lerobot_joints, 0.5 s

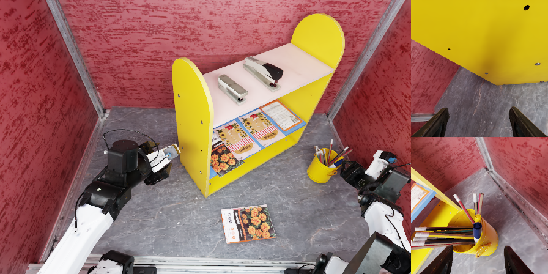R joints -37 67 35 1 -27 14, 324 -459 167, 88 -12 -47, -33 -85 -41, 56. L joints -15 52 49 -25 10 47, 298 192 258, 79 -40 -47, -61 -52 -60, 67. Camera -133 64 871, 64 -1 -77, 1 -100 2
{"right_j1.pos": -36.7, "right_j2.pos": 66.6, "right_j3.pos": 35.0, "right_j4.pos": 1.1, "right_j5.pos": -26.7, "right_j6.pos": 14.3, "right_grip.pos": 64, "left_j1.pos": -15.4, "left_j2.pos": 52.0, "left_j3.pos": 48.9, "left_j4.pos": -24.9, "left_j5.pos": 10.4, "left_j6.pos": 47.3, "left_grip.pos": 76}

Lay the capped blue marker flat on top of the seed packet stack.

{"right_j1.pos": -37.0, "right_j2.pos": 66.8, "right_j3.pos": 35.9, "right_j4.pos": 0.2, "right_j5.pos": -29.1, "right_j6.pos": 13.3, "right_grip.pos": 63, "left_j1.pos": -15.4, "left_j2.pos": 52.0, "left_j3.pos": 48.9, "left_j4.pos": -24.9, "left_j5.pos": 10.4, "left_j6.pos": 47.3, "left_grip.pos": 76}
